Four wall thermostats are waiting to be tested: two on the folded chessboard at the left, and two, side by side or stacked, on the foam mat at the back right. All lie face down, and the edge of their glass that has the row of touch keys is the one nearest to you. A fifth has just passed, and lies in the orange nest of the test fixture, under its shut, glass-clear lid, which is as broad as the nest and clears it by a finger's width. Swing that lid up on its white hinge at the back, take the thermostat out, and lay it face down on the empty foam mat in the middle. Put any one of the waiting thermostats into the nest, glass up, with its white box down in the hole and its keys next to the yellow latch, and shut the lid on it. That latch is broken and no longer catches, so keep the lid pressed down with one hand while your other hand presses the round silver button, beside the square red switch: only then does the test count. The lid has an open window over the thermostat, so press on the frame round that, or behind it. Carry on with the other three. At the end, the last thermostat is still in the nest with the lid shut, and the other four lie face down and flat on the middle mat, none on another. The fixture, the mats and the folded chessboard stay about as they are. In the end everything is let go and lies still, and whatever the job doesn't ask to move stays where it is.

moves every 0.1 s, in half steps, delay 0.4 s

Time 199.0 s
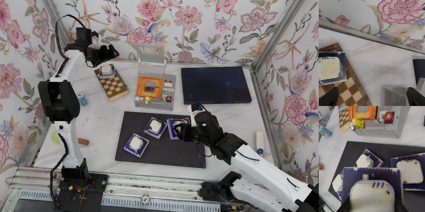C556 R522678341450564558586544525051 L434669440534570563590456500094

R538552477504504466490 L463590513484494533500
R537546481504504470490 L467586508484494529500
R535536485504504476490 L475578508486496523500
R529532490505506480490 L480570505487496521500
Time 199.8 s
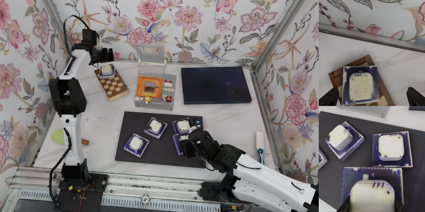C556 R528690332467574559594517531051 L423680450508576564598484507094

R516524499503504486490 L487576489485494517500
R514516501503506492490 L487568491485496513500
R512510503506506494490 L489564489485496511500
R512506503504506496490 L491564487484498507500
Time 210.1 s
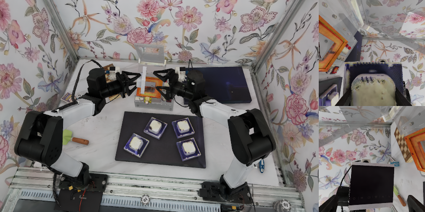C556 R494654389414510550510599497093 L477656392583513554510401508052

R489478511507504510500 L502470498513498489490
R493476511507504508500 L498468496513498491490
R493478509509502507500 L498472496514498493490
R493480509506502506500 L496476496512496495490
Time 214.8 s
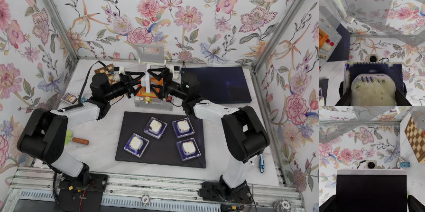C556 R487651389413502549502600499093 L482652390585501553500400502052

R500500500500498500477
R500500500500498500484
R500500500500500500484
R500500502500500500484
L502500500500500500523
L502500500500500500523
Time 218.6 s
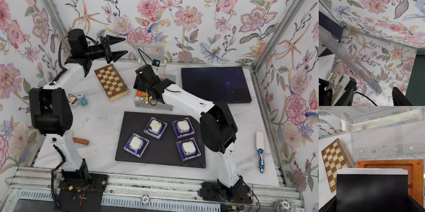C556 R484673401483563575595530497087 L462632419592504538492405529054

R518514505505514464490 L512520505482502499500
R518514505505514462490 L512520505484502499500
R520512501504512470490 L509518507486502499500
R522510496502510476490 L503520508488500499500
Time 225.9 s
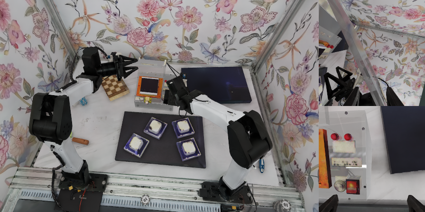C556 R521684387498575567599510492075 L474649405594508534502402517038

R500492500502500502474 L495572488535500511495
R500500500500500500492 L496590496533502512494
L494602504533502514494
L494590504525500510500
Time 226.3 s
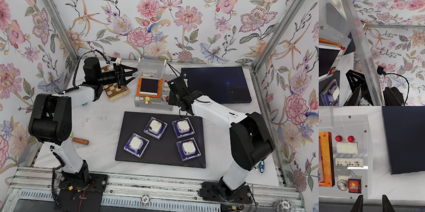C556 R521681387496572569599512493008 L473657400594506534507400499029

L492590507525500510495
L491584511529500512495
R484504501496500498500 L493584515527502512494
R470508502494500498500 L495582514523502510500
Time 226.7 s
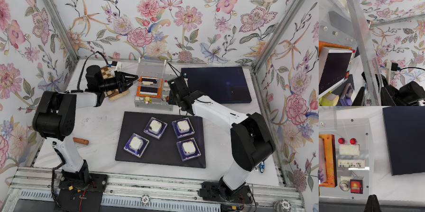C556 R521681387496572569599512494000 L473668400594506534513402484023

R448512506490502497500 L497568514519502509500
R434522509486502497500 L497554514514500505500
R448528504486504495500 L497538512510500503500
R466534502485506493500 L497534510506500502500
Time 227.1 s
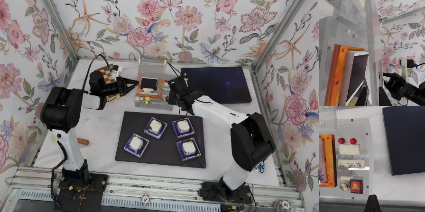C556 R520680387496572569599512494000 L472678402594507534517406471015

R478534502485508493500 L497536508
R476530506487508493500 L497538508
R478528504489508493500 L496540506
R482528501489508493500 L496538504
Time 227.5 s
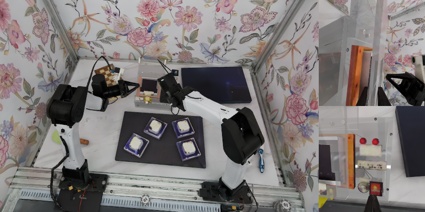C556 R510682389493575566599512496000 L472682404594506534519408465015

R490528503491508493500 L496536502
R496530504491508493500 L496536502494498502500
R500532506493506492500 L496536502492498503500
R499532508493506492500 L496536502492498501500
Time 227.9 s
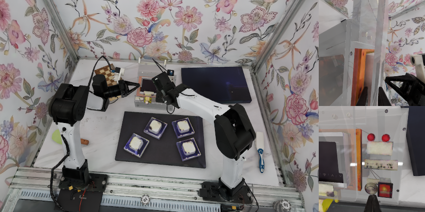C556 R505684390494578563599512495000 L473683405594505533518409462015

R500528506494506494500 L496536502490498501500
R500522506496506494500 L496536500490498501500
R502518504496506496500 L496534500486496501500
R502516502496506496500 L496534500486496501500
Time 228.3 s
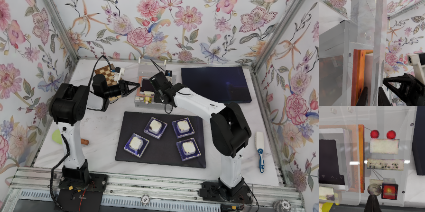C556 R504686391495579561599511494000 L473683405594505533518410461015

R502516502496506496500 L496532500484496501500
R502516502496506494500 L496534500484496501500
R504514502496504494500 L496534500484496503500
R504510500 L496532500484496503500
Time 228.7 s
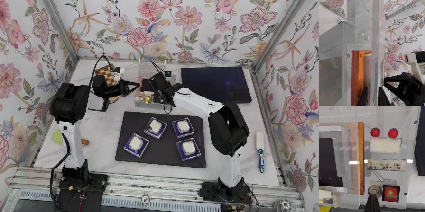C556 R504687391496579561599510494000 L473683405595503532517411458015

R504504498 L496532500484496501500
L496532500484496501500
L496532500484496503500
L496534500482496503500
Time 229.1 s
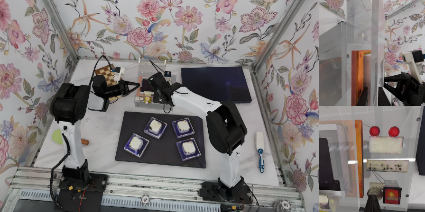C556 R504689391498581559599508491000 L473683405595503532517411457015

L496532500482496501500
L496532500482496501500
L496532500484496503500
L496532500484496503500
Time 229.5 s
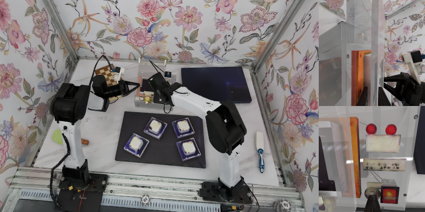C556 R505689391499581559599508491000 L473683405595503532517411457015

R500506502 L496532500482496503500
R498512502 L496532500482496501500
R498516502498500498500 L496534500482496501500
R500520502 L496532500484496503500
R500522504 L496532500484496503500
R498516506498500498500 L496532500482496501500
R501514508 L496532500482496501500
R501512508 L496532500484496503500
R500510504 L496532500484496503500
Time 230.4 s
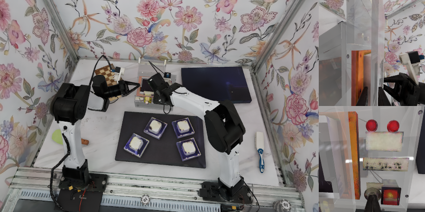C556 R505691391500582558599506491000 L473683405595503532517411457015

R500508504 L496532500482496501500
R502508504 L496532500482496501500
R500508504 L496532500484496503500
R500508504 L496532500484496503500
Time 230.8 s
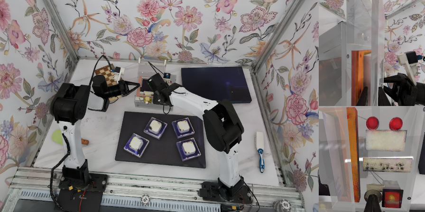C556 R504692392500582557599506491000 L473683405595503532517411457015

R500508504 L496532500482496501500
R500508504 L496532500482496501500
R500508504 L496532500484496503500
R500508504 L496532500484496503500
R498482500504500504500 L496532500482496503500
R498458496509498507500 L496532500484496501500
R498438496513500511500 L495516492484496501500
R500416496517500513500 L495498482482496503500
R502406496517500515500 L479500486482496503500
R504406494517500513500 L463500489484496501500
R533422488515500509500 L448480496492498501500
R563438483512500505500 L436458501
R565450481510498503500 L446454500
R575450486510498503500 L454438497502500500540
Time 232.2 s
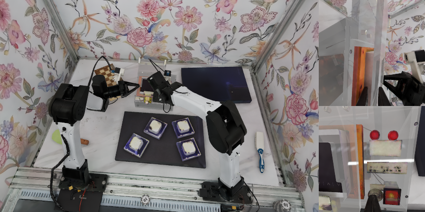C556 R504685392497579562599511491000 L471683404594506532518409463015

R575450486510496503500 L467424492508506499540
R563456483508494503500 L477422492510508499540
R557456484510494503540 L485432493512508499540
R547458487510492503540 L495448490512508499530
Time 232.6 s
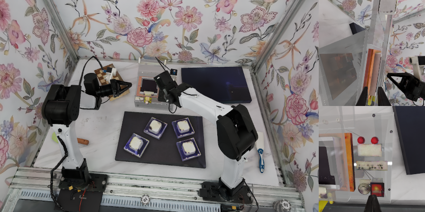C556 R512681390498576564599511490000 L460683406592509537520407471034

R543464483508492503540 L505460488512508499511
R539464485508492503540 L505460488512506501500
R529464488508494505540 L505460490512506501500
R523466488506494506528 L505460490512506501500
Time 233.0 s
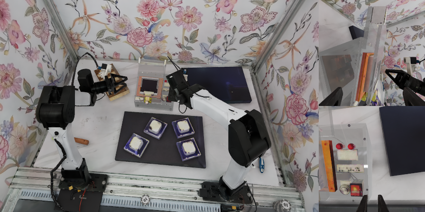C556 R523679389499575566599510490039 L457678407593508536520406471093

R519468489506494506512 L505460492514504499500
R519470487506494504505 L504470496510504499500
R519470485506494504500 L502484498506502500500
R519470487506494506500 L502494500
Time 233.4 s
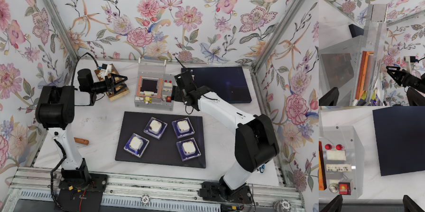C556 R529677388499574567599510491089 L457677406593508535520407470093

R517470489506494506500
R511472489506494506500
R503472490506494506500
R499474488506496506500
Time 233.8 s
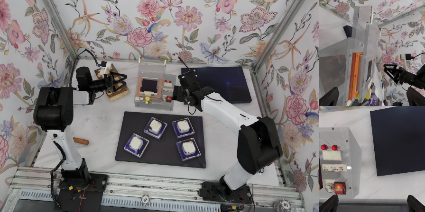C556 R532677388499574567599509491093 L457673405594507534519408466093

R501474490506496506500
R501474488504496506500
R501474492504496504500
R500484496
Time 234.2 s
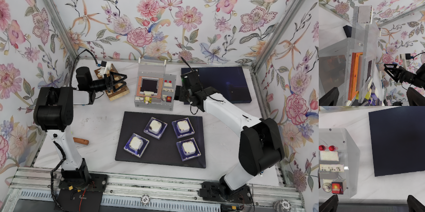C556 R533677388499574567599509492093 L457673405594507534519408465093

hold
R500504498
R502504498
R502504500
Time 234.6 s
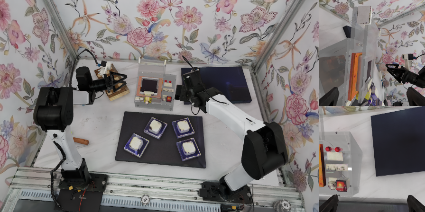C556 R533673387496572570599512494093 L457673405594507534519408465093

R502504500
R502504498
R502504498
R502504498
R502504500
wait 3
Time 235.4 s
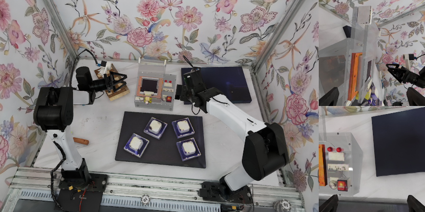C556 R533673386496572569599512494093 L457673405594507534519408465093

hold
hold
hold
hold
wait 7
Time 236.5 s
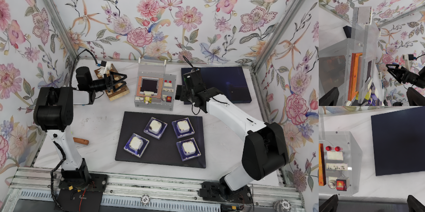C556 R533673386496572569599511494093 L457673406594507534519408465093

done
